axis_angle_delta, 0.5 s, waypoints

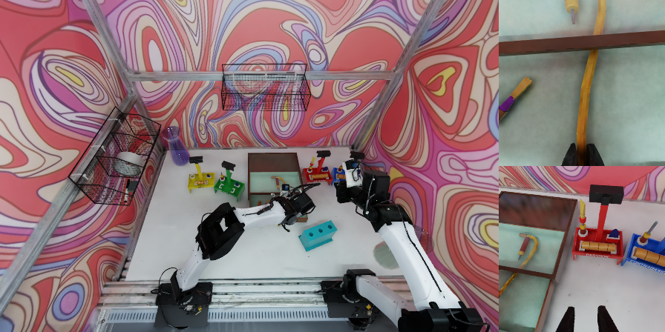R 321 -282 236, 81 13 -57, 16 -99 0, 19. L 307 -83 58, 57 -1 -82, -6 -100 -2, 6. Camera -122 58 885, 64 0 -77, -1 -100 -1

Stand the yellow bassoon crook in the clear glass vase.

right position: 0.0 0.0 0.0; rotation: -0.58 -0.72 0.38 0.3; gripper: 1.9
left position: -6.4 0.5 2.5; rotation: -0.21 0.98 0.02 7.9; gripper: 0.0
